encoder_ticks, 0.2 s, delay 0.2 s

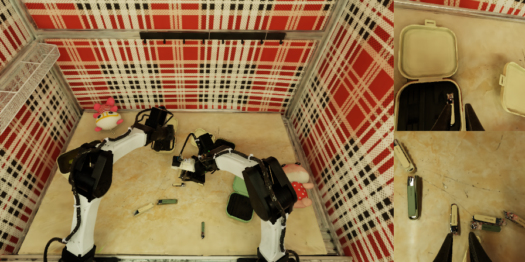R joints 29 110 71 -28 -33 -54, 325 -16 59, 2 64 -77, 100 -2 1, 19. L joints -26 128 100 -20 -1 -24, 538 62 86, 61 -27 -74, -12 -96 25, 15. Camera -121 -60 883, 64 0 -76, 0 -100 1
2381,3299,2851,1732,1669,1435,19,1757,3502,3187,1824,2036,1778,15

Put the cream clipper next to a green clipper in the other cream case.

2390,3313,2852,1733,1664,1434,27,1757,3502,3187,1824,2036,1778,14
